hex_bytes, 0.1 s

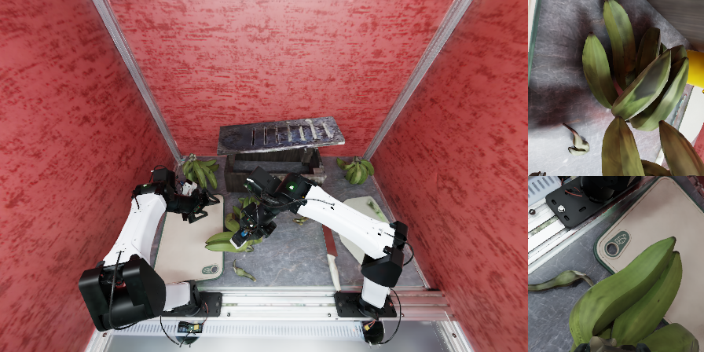R -55 543 211, -57 78 -26, -71 -30 64, 22. L -197 607 340, 60 74 30, 66 -67 32, 73. Camera 797, 1 77 63, 100 -1 0

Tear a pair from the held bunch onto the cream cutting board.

802801805800800800DF37F08067FD7EF7E27E3342
